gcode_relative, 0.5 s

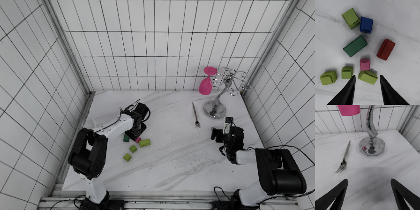R 388 -313 76, 88 -2 -48, -4 -100 -3, 94. L 353 172 80, 25 6 -97, 77 -62 16, 50. Camera -119 47 893, 64 1 -76, 1 -100 0

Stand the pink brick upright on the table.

T2 G91 G1 X0.3 Y0.2 Z-2.8 A-0.1 B0.3 C-0.2 S49.6
